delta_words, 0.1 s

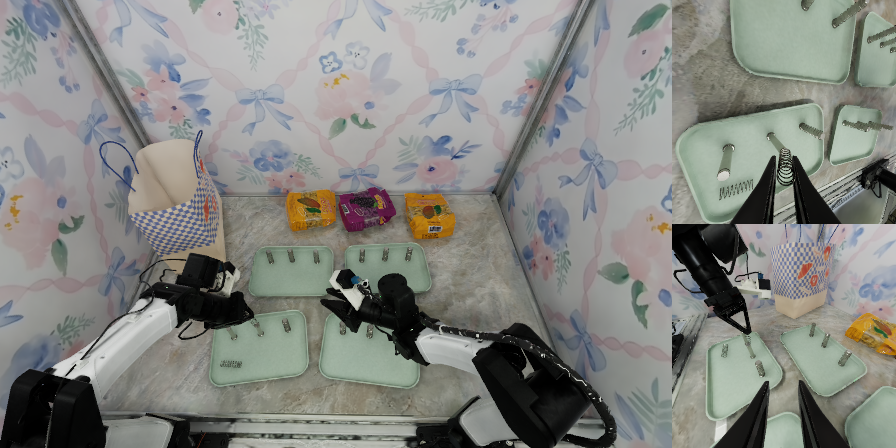R -41 726 385, -88 25 41, 43 2 90, 30. L -245 778 369, 41 87 27, 91 -42 2, 17. Camera 878, -3 76 64, 100 3 0

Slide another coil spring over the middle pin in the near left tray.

R open 1 L right 2 tipaway 2 cw 4 tipleft 1 close 17
